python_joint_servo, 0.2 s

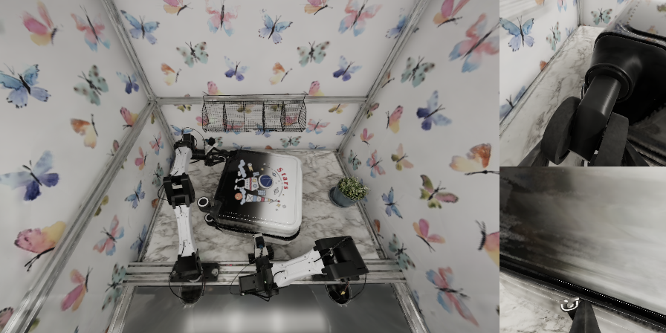R joints 99 108 59 -34 76 82, 111 33 114, 95 17 -25, 18 -98 2, 0. L joints 8 144 138 -68 68 71, 531 224 184, 23 -90 -38, -97 -25 1, 61. Camera -116 65 897, 63 0 -78, -1 -100 0
right.servo_j([1.726, 1.893, 1.024, -0.594, 1.332, 1.436])
right.gripper.move(0.000)
left.servo_j([0.134, 2.507, 2.404, -1.179, 1.179, 1.242])
left.gripper.move(0.061)

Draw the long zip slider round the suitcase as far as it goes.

right.servo_j([1.726, 1.870, 0.992, -0.535, 1.330, 1.338])
left.servo_j([0.133, 2.537, 2.466, -1.256, 1.180, 1.267])
left.gripper.move(0.024)
